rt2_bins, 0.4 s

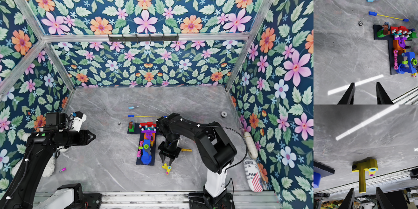R 164 -108 62, -47 15 -87, -44 -89 9, 33. L 246 256 180, 45 -40 -80, -15 -92 37, 33. Camera -119 -67 883, 62 1 -78, 0 -100 -1

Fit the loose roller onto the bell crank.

0 123 129 120 128 128 128 166 128 128 128 128 128 128 164
